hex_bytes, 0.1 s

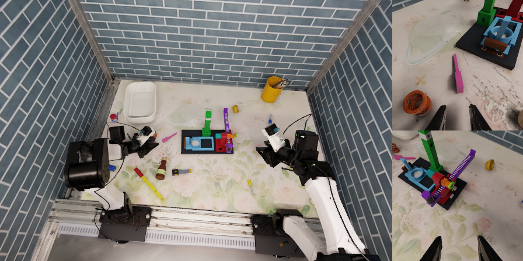R 281 722 354, -43 66 62, 82 -1 57, 42. L -179 871 446, 72 50 47, 55 0 -84, 30. Camera 911, 2 86 51, 100 -2 0

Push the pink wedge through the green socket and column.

7DD8307EE7F97F580F88B800800800800800800AB3
